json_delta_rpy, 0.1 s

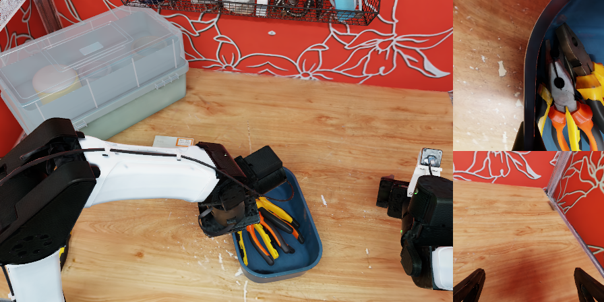R 356 -341 99, 88 -31 -37, -24 -95 21, 95. L 244 30 50, 24 -3 -97, 32 -94 11, 5. Camera -109 1 724, 62 7 -78, 13 -99 1

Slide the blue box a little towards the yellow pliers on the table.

{"left": {"position": {"x": 0.0, "y": 0.5, "z": -4.2}, "grip": 0.00}}
